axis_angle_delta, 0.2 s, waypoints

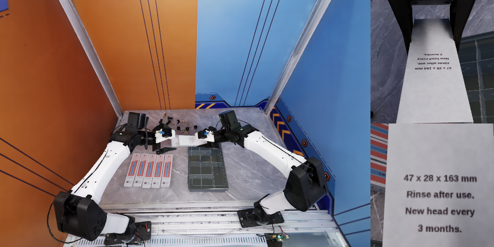R 313 -58 226, 25 81 -54, 92 -3 39, 48. L 295 66 284, 17 -87 -46, -92 3 -39, 79. Camera -123 35 847, 67 -4 -74, -10 -99 -3

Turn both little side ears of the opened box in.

right gripper: 3.6
left position: 0.3 -0.2 -1.2; rotation: 0.40 0.27 0.88 1.6; gripper: 7.9
